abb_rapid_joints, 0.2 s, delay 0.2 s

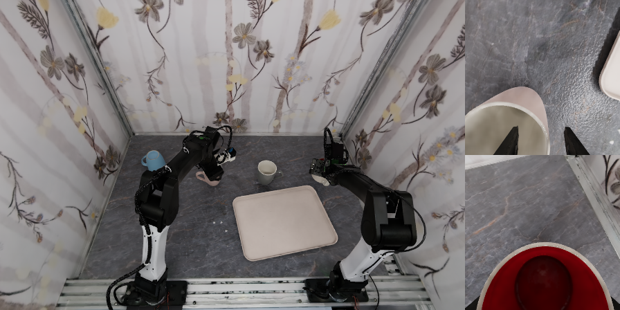R joints -2 99 64 -16 12 12, 445 -357 101, 60 -24 -76, -34 -94 3, 84. L joints -21 120 104 -60 11 36, 419 115 102, 14 -24 -96, -86 -50 0, 46. Camera -130 70 900, 63 -3 -77, -2 -100 2
T_ROB_R: MoveAbsJ [-2.3,99.0,63.8,-15.6,12.3,12.2], vmax, fine, tool0;
T_ROB_R: g_MoveTo 84.1;
T_ROB_L: MoveAbsJ [-20.5,120.2,103.8,-60.4,11.3,36.5], vmax, fine, tool0;
T_ROB_L: g_MoveTo 45.8;

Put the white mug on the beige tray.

T_ROB_R: MoveAbsJ [6.2,84.6,54.7,-21.7,24.9,26.3], vmax, fine, tool0;
T_ROB_R: g_MoveTo 42.4;
T_ROB_L: MoveAbsJ [-20.8,121.0,103.0,-59.9,10.9,36.4], vmax, fine, tool0;
T_ROB_L: g_MoveTo 46.2;
